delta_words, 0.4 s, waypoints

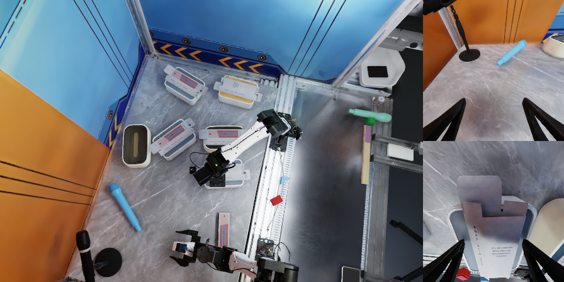R 23 1219 218, 1 100 3, -3 -3 100, 93. L -147 1208 -84, -91 37 18, 20 4 98, 93. Camera 1299, 0 96 29, 100 0 0

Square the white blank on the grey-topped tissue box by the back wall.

R down 12 tipaway 1 close 7
